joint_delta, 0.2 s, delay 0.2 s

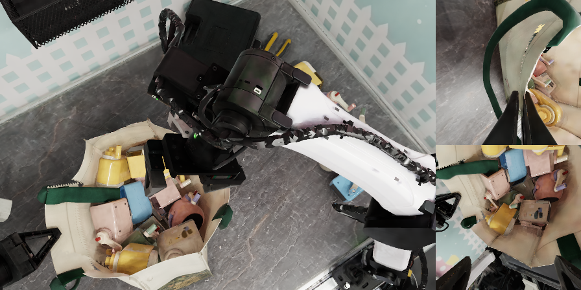R joints 32 114 131 -90 -28 55, 299 -18 287, -6 54 -84, -33 -80 -50, 94. L joints 5 100 81 -58 52 8, 368 211 186, 22 -76 -62, -22 -65 73, 4. Camera 160 1 820, 29 -18 -94, -53 -85 0

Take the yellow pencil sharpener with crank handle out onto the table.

R546569503515416613501 L500500500500500500496
